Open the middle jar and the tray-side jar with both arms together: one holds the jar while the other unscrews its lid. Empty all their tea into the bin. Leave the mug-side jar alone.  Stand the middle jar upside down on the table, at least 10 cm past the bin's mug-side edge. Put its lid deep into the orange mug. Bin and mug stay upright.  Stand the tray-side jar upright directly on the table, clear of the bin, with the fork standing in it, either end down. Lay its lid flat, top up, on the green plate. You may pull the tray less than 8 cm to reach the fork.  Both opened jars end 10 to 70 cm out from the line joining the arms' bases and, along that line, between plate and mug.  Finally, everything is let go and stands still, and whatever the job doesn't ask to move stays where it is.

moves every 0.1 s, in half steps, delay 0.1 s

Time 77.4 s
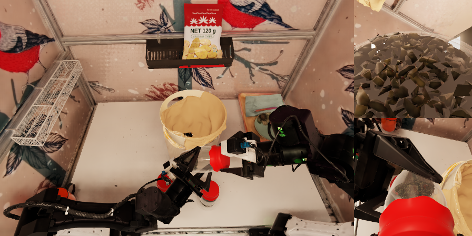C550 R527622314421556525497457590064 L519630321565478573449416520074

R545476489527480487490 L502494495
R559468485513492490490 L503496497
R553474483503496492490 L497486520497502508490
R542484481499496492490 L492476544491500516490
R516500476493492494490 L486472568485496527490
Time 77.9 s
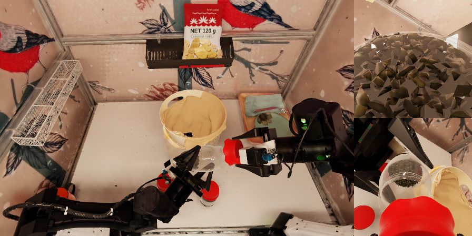C550 R537614314423555531491443581064 L518626322566475571447418521074

R504508479490492497490 L486480579482496535490
R498508484491492499490 L497510574478500543490
R495506487492494501490 L503540577473502552490
R492506490492494501490 L501556579470502555490
R492504490492494501490 L499558584470500553490
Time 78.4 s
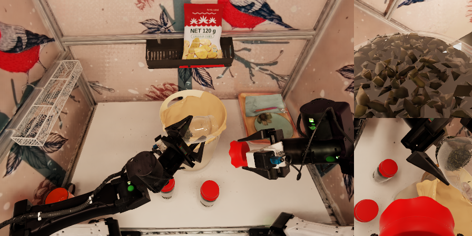C550 R539614312423557529489443582064 L513613339565487575455414524074

R493504492492496501490 L496566586468500554490
R495502493 L493570585467500552490
R497500497 L489568586466500550490
L493564557473500539490
L488560556474500538490
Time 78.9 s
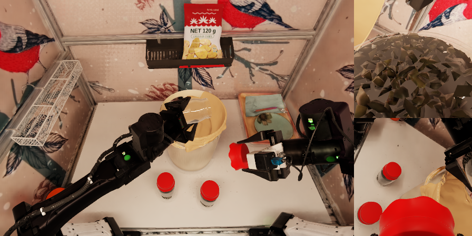C550 R538615311422557526488445583064 L511616357564511576473411536074

L482558563476500542490
L475546579477496544490
L476546564481496538490
L480552547480498536490
L481554540481498533490
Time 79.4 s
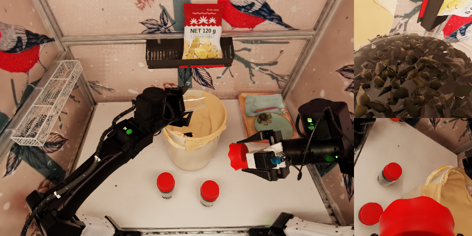C550 R538615311422557526488446583064 L509618368562528574486412545074

L480546542482496531490
L479544539484496530490
L478544532485494527490
L478542526486494525490
L479540523488494524490
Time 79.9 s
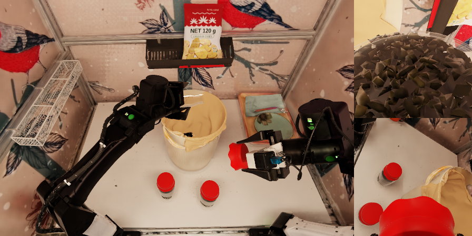C550 R538615311422557526488446583064 L508619374559537571494414550074

L477540524490494523490
L478538526489494522490
L478538526489494522490
L480536521516512552490
L483536516544532584490
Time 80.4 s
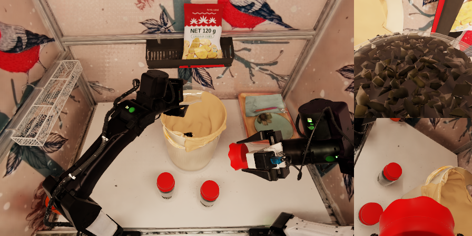C550 R538615311422557526488446583064 L507620378558541571500414550074

L483536511565548610490
L483532511576558620490
L483532511581562627490
L483530511584564630490
L483530511587564631490
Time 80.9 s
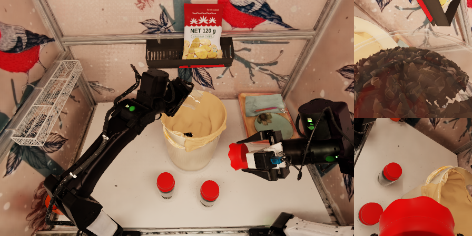C550 R538615311422557526488446583064 L507621377557543570562422497074

L483530511588564633490
L484530513588566633490
L484530513588566633490
L484530513588566633490
L484532513588564633490
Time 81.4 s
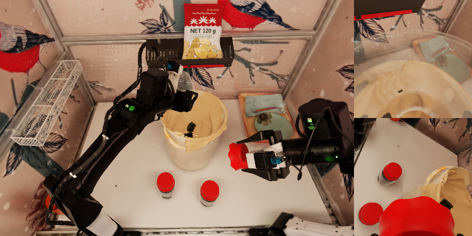C550 R538615311422557526488446583064 L507620377557542570578496438074

L484534513562544600490
L484534513536524568490
L484534513514508542490
L484534513504500526490
L483534511497496520490
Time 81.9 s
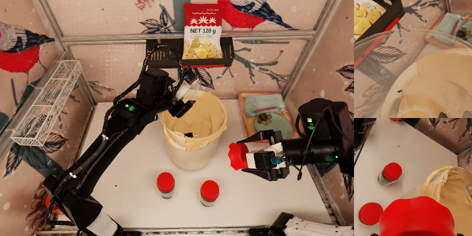C550 R538615311422557526488446583064 L507620377557542570557541429074

L483534511496494517490
L485532510494494513490
L488524509495494509490
L493512505497496503490
L496504501
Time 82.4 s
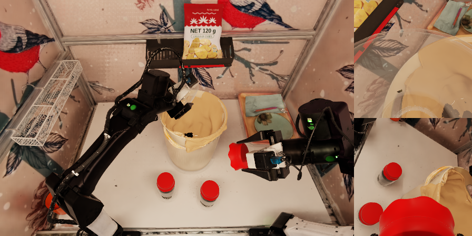C550 R538615311422557526488446583064 L505625379553548570555544429074

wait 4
L480496499498492494490
L461494499496484491490
R495504498493502503490 L433490499491474484490
R491508495485502506490 L413482494491468478490
R490508496485502506490 L429476490494472479490
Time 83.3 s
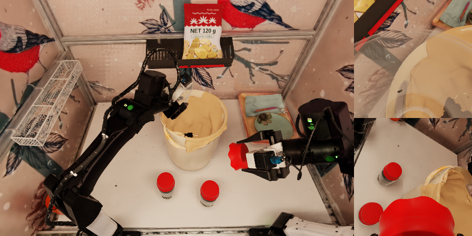C550 R538615311422557526489447584064 L497625381547549574563539434074

R483516494476504510490 L428478488493472477490
R477518490467504515490 L426484488491470478490
R477518490467504515490 L432496493490472480490
R474514484465504520490 L427494490489470478490
R473510481462504524490 L423492490488468477490
